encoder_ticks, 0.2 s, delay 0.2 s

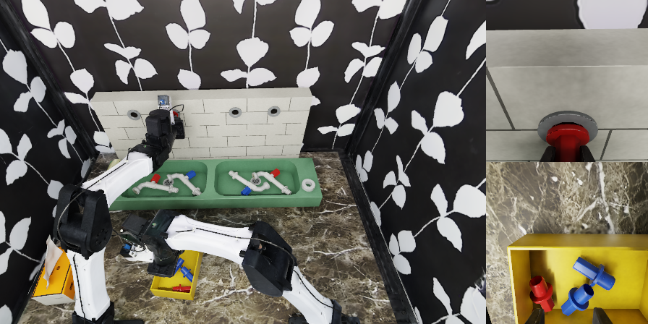R joints 72 127 114 -67 -2 -13, 153 145 111, 2 18 -98, 99 -12 0, 38. L joints -19 116 98 5 -20 -4, 600 163 291, 97 3 -23, 3 -100 0, 18. Camera -143 -71 889, 67 -1 -74, -1 -100 0
2867,3491,3346,1287,2029,1900,38,1830,3370,3160,2102,1824,2005,18

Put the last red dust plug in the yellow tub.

2790,3416,3310,1262,2054,1900,44,1829,3363,3152,2103,1823,2004,0
